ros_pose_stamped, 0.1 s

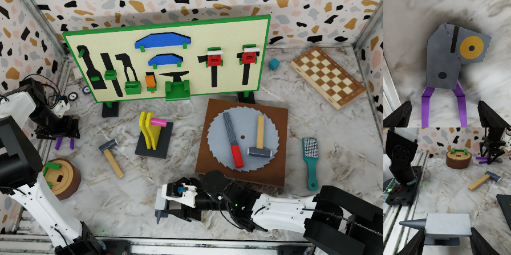R 138 94 101, 5 93 -37, 100 -6 -1, 58. L 366 475 15, -1 0 -100, 3 -100 0, 81. Camera -13 -21 860, 44 7 -90, 3 -100 -6
right_pose: {position: {x: 0.1379, y: 0.0936, z: 0.1014}, orientation: {x: -0.603, y: -0.568, z: -0.404, w: 0.387}}
right_gripper: {position: 0.0578}
left_pose: {position: {x: 0.3661, y: 0.4751, z: 0.0152}, orientation: {x: 1.000, y: 0.015, z: -0.003, w: 0.002}}
left_gripper: {position: 0.0810}

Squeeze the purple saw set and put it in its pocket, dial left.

right_pose: {position: {x: 0.1375, y: 0.0922, z: 0.0990}, orientation: {x: -0.606, y: -0.568, z: -0.401, w: 0.387}}
right_gripper: {position: 0.0165}
left_gripper: {position: 0.0814}
